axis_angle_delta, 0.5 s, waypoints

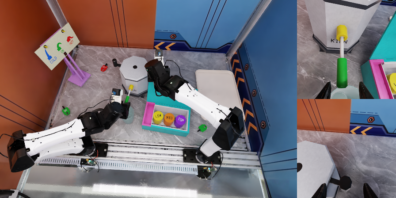R 372 -34 271, 86 10 -49, 11 -99 0, 49. L 216 120 159, 78 -30 -55, -22 -95 21, 41. Camera -141 -9 913, 46 1 -89, 6 -100 2

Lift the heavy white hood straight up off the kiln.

right position: 0.3 -0.2 0.1; rotation: -0.19 -0.90 0.39 0.3; gripper: 5.0
left position: 1.1 -0.3 5.2; rotation: -0.28 -0.55 -0.78 17.2; gripper: 5.0
